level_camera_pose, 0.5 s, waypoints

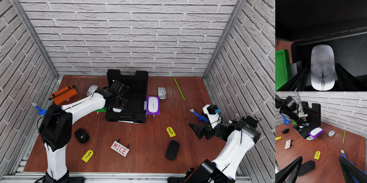R 291 638 355, -56 41 72, 79 1 61, 92. L -104 780 540, 11 87 48, 97 1 -24, 68. Camera 881, 1 77 63, 100 -2 0
R573660339444541572579501561092 L474695385511587548597501476068

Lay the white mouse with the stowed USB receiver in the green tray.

R573659339444541572579501561092 L474695385511587548597501476050
